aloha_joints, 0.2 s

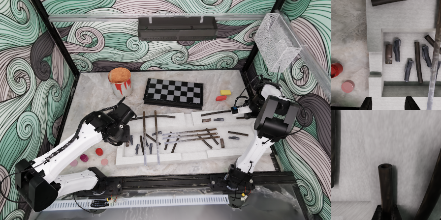R joints -25 111 82 -61 -2 -117, 324 -450 65, 1 3 -100, 100 3 1, 9. L joints -38 65 55 -69 -11 -40, 183 198 156, 28 1 -96, 4 -100 0, 35. Camera -180 21 918, 55 -3 -83, -4 -100 1
[-0.664, 1.129, 0.969, -1.200, -0.187, -0.704, 0.38, -0.436, 1.943, 1.424, -1.067, -0.028, -2.040, 0.10]

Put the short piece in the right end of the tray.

[-0.664, 1.129, 0.969, -1.200, -0.187, -0.704, 0.39, -0.434, 1.940, 1.439, -1.097, -0.021, -2.035, 0.00]
